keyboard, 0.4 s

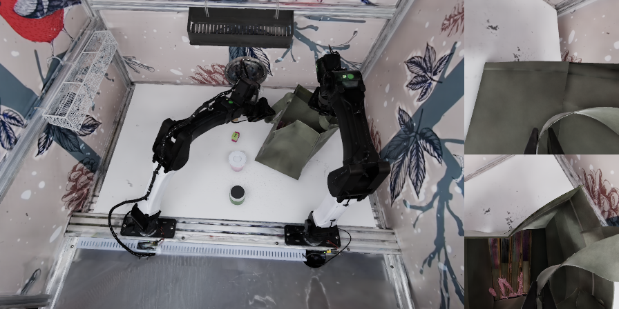R 323 657 552, 28 87 40, 83 -2 -56, 7. L 160 777 630, 81 54 25, 58 -79 -17, 10. Camera 944, 0 87 49, 100 0 0

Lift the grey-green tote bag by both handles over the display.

R> d5 r17 s2 i8 j14 x7 L> a7 r17 w4 k2 l3 x10
